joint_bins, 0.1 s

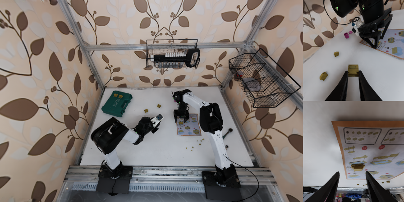R joints 26 140 118 -82 -7 23, 363 -103 31, -28 2 -96, 3 -100 -3, 60. L joints -36 99 27 46 1 22, 334 61 81, 73 -54 -42, -68 -66 -32, 25. Camera -135 51 881, 63 7 -78, 7 -100 -4

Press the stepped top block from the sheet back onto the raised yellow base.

128 128 128 128 128 128 163 128 128 128 128 128 128 0
